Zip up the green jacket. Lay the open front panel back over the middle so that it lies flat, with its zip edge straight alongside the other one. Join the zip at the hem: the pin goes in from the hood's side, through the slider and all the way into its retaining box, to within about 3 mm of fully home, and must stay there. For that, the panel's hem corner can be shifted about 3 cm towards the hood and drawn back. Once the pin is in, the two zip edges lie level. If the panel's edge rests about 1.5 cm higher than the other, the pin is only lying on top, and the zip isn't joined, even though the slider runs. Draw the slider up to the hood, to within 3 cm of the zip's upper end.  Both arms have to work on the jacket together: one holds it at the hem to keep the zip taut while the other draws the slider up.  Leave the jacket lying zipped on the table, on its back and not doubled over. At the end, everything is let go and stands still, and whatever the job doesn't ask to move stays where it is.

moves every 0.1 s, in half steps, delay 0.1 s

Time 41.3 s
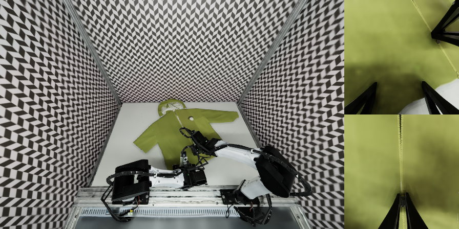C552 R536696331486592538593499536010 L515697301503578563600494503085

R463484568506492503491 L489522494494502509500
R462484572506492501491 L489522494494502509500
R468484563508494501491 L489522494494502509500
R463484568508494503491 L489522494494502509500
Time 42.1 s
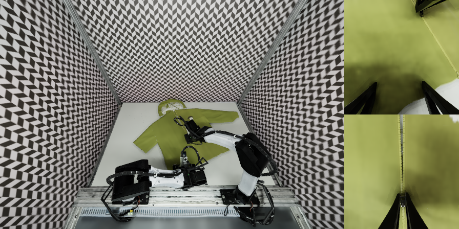C552 R528696349485591538593500536010 L515697301503578563600494503085

R467482567521494508491 L487522494494502509500
R461482580525494509491 L487522495494502509500
R457482588527496509491 L487522495494502509500
R463482577525496507491 L487522494494502509500
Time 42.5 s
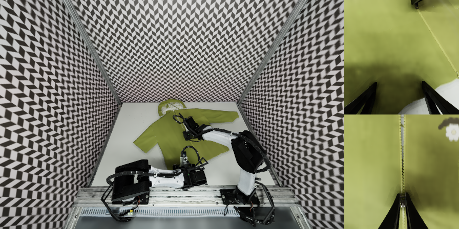C552 R525695358482588544593500537010 L515697301503578563600494503085

R460482582527496509491 L487522494494504509500
R461482588529496509491 L487522494494504509500
R467482577525496507491 L487522494494502509500
R460482582527496507491 L487522494494504509500
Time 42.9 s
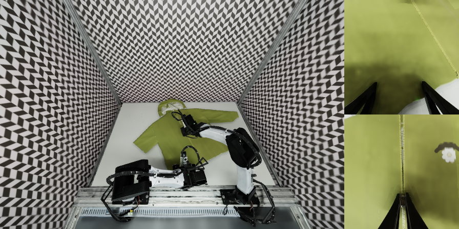C552 R520695368478583552593501537011 L515697301503578563600494503085

R462484586527496507491 L487522494494504509500
R468484573524498504491 L487522494494502509500
R465484579527498507491 L487522494494504509500
R466486583527498507491 L487522494494504509500
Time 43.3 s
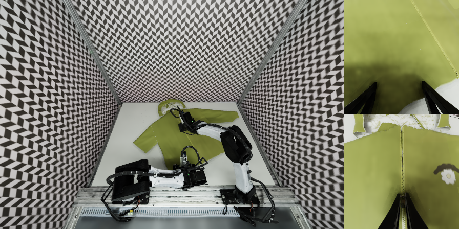C552 R516695377475577559593501537011 L515697301503578563600494503085

R472486572524498504491 L487522494494502509500
R468486575526498505491 L487522494494504509500
R467486579526498505491 L487522494494502509500
R473488568522498504491 L487522494494502509500
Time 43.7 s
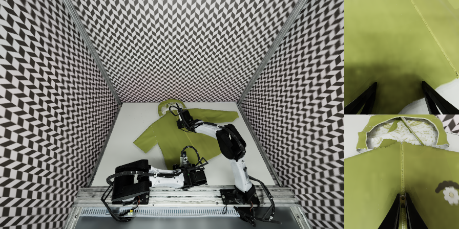C552 R512694388472570565593502537011 L515697301503578563600494503085

R470488574524498504491 L487522494494502509500
R469488578526498505491 L487522495494502509500
R474488564522498502491 L487522495494502509500
R474490564520498502491 L487522494494502509500
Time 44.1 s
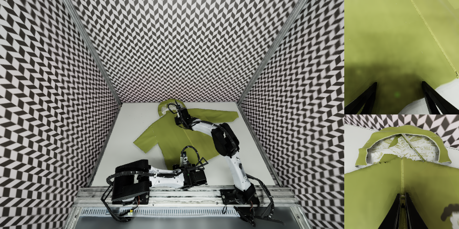C552 R507694398469563572593502538011 L515697301503578563600494503085

R475492567518500501491 L487522494494504509500
R471492578516500501491 L487522494494504509500
R472492572514500501491 L487522494494502509500
R482494552511500498491 L487522494494504509500
